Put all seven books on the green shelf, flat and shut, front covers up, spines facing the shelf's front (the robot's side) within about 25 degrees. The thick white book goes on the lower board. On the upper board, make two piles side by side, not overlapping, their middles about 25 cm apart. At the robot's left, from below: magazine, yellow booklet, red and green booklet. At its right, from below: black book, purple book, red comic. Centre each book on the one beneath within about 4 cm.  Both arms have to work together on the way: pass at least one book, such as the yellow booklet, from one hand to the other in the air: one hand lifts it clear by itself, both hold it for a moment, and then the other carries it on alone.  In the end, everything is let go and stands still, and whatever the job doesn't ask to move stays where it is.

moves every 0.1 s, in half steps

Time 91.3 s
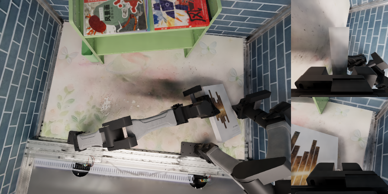C581 R616678265477578558596506529000 L588668259586544525542410513023

R546464517506498495500 L391424548512482477490
R554482512504498485500 L384388523514484466490
R551496503502500484500 L384352503520482460490
R548502499498500484500 L385336494519480456490
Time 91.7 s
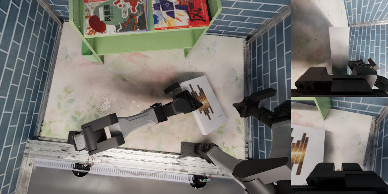C581 R616675267474576560595508530000 L568666266585535539533406512023

R548502499498500484500 L380348503520470462490
R548502499498500484500 L371376520517458470490
R542502497498502486500 L368412541514444478490
R530502499497502488500 L365436557510436485490
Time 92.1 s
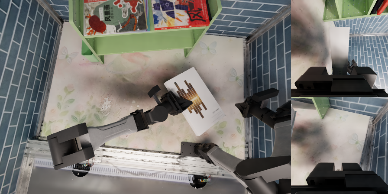C581 R619675267477577560595505530000 L549651269580520557520402507023

R520502500497500490500 L364448565509430487490
R512500501 L361444568511428487490
R506500499 L359438568512428483490
L356432566512426481490
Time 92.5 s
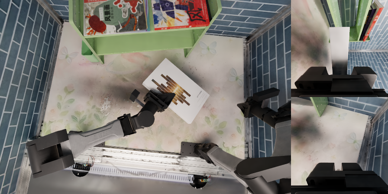C581 R621675266479578559595502530000 L532649277560518578519402508023

L354434566512426481490
L351442569512424483490
L346454567510424485490
L342462568511424487490
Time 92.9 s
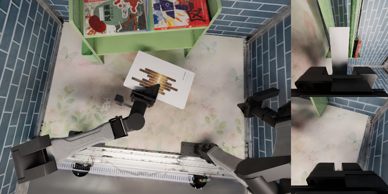C581 R622675266480578559595502530000 L512640287529509595511401506023

L336466566511422489490
L336468562511422489490
L380476539507444489490
L421484517505464491490
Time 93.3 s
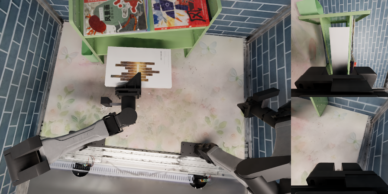C581 R622675266480578559595502530000 L493635297496503600506400503023

L458494501503482494490
L477502494502492496490
L481502494
L483502494
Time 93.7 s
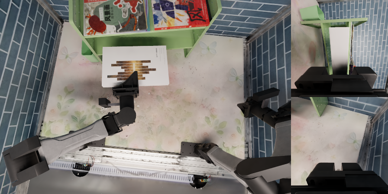C581 R622675266480578559595502530000 L490635298492502600505400503023

L483502494
L489498495
L494496497
hold
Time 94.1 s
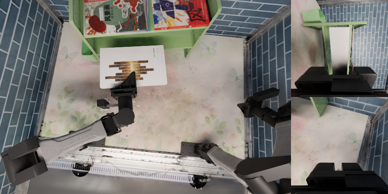C581 R622675266480578559595502530000 L488635297490502599504400502023

hold
L502504500
L502504500
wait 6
L503504544
L501506586502498502490
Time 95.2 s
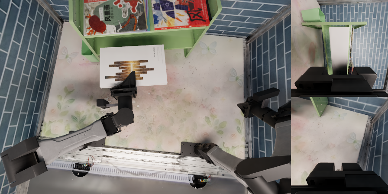C581 R622675266480578559595502530000 L488634299490501599501400501023

L505512622
L509514638501498508490
L521502637502504504490
L531486633506508499490
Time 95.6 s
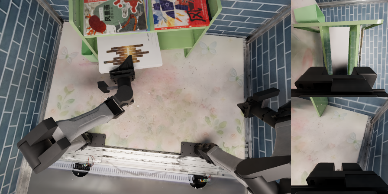C581 R621675266480578559595502530000 L484641320482503598504400503023

L532478629508510497490
L526478626508508497490
R500500500500500500515 L521480614508508497490
R500500500500500500515 L515482603506506497490
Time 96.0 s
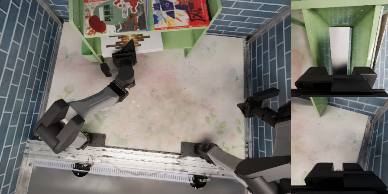C581 R621675266480578559595502530010 L485642338483502598504400503023

R500500500500500500527 L514490591502506498490
R500500500500500500513 L513496583500508498490
R500500500500500500522 L515512561495508494490
R500500500500500500513 L515524541491506493490
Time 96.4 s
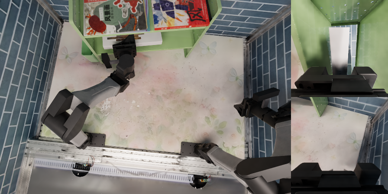C581 R621675266480578559595502530042 L485647348484508598506401509023

R500500500500500500522 L515524527495504492490
R500500500500500500513 L515518525503504490490
R500500500500500500522 L513510523504504496490
R500500500500500500513 L510510521
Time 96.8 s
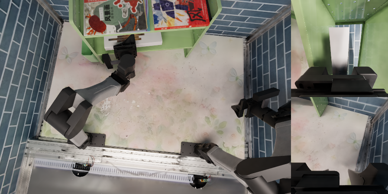C581 R621675266480578559595502530067 L485649348484509598502400509023

R500500500500500500507 L510510519
L510510519
L510510519
L510510519
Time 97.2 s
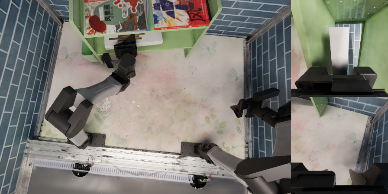C581 R621675266480578559595502530075 L486649350485508599502400508023

L505510513490502499506
L501508506478502498500
L498504502472500497514
L498498496472502497512
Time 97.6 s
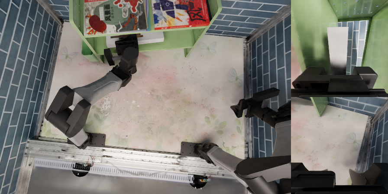C581 R621675266480578559595502530075 L487650352485519597500402519033

L493494491472502499524
L493498487470502499513
L496496462478502500510
L501502436488502501500
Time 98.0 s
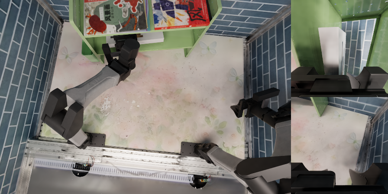C581 R621675266480578559595502530075 L487650353486532594496405532053

L497496420494500505500
L498500406495500507500
L497504402495500509500
L491506402497498508500
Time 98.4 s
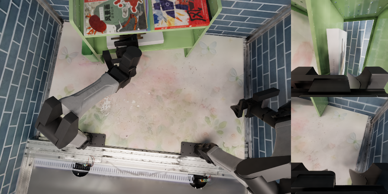C581 R621675266480578559595502530075 L489649343488534593496406533054

L487494383503508508500
L483484365509520509500
L480480351511528511500
L477516348506534521500
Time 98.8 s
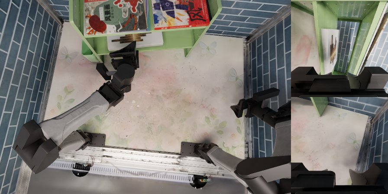C581 R621675266480578559595502530075 L490634325500520598487403519053

L483554349500538532500
L489568348498540536500
L490572394496528535500
L489574439493516531500
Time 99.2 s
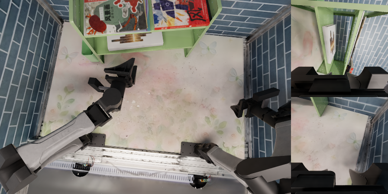C581 R621675266480578559595502530075 L490629307516512598491401513053

L489586469488508534500
L487596473486506534500
L487592475485504532500
L485590475485504532500
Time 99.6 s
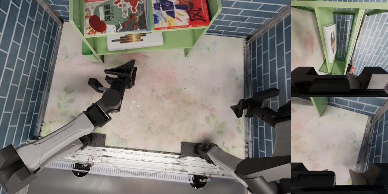C581 R621675266480578559595502530075 L490633305517514597496401515053

L486576479489502525500
L489550487494500517500
L493526493497500508500
L496510496
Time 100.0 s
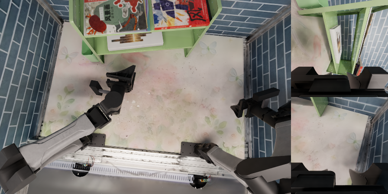C581 R621675266480578559595502530075 L489640303518519597505402519053

L498506498
hold
hold
hold
